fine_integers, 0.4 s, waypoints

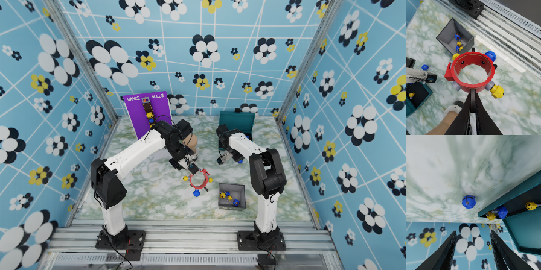R 400 -255 87, 27 -50 -83, 91 40 5, 57. L 247 5 192, -23 -42 -88, -64 74 -18, 8. Camera -110 -53 880, 63 1 -78, 1 -100 0
39998,-25501,8706,14298,21581,-3777,5698,24696,528,19220,8985,-25828,4598,797

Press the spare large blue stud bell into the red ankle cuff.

39398,-25173,7115,14336,22343,-4138,5740,24680,540,19247,8978,-25832,4606,0
